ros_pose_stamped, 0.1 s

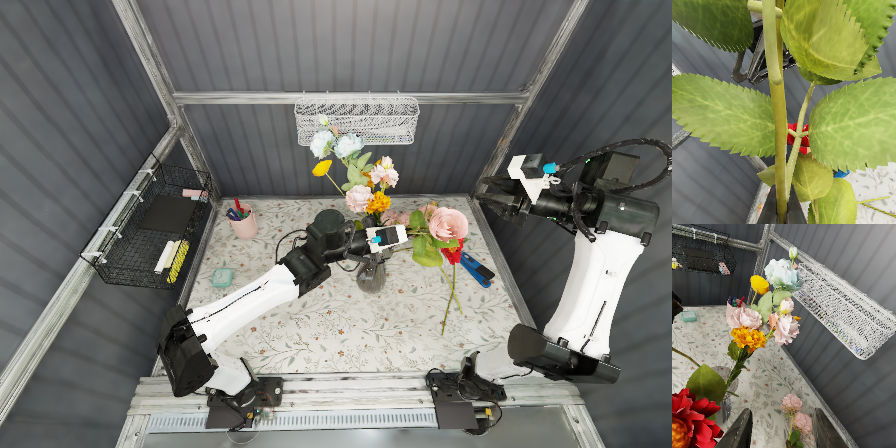R 294 -266 490, 61 76 -24, 78 -53 33, 39. L 237 -106 418, 21 -98 4, -81 -20 -55, 1. Camera -123 56 894, 63 -1 -78, -2 -100 0
right_pose: {position: {x: 0.2944, y: -0.2664, z: 0.4896}, orientation: {x: -0.639, y: -0.457, z: -0.595, w: 0.166}}
right_gripper: {position: 0.0391}
left_pose: {position: {x: 0.2370, y: -0.1064, z: 0.4180}, orientation: {x: 0.390, y: -0.570, z: 0.668, w: 0.276}}
left_gripper: {position: 0.0014}

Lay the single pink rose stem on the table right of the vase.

right_pose: {position: {x: 0.2900, y: -0.2646, z: 0.4951}, orientation: {x: -0.625, y: -0.461, z: -0.606, w: 0.172}}
right_gripper: {position: 0.0395}
left_pose: {position: {x: 0.2209, y: -0.1081, z: 0.4808}, orientation: {x: 0.401, y: -0.574, z: 0.661, w: 0.267}}
left_gripper: {position: 0.0000}
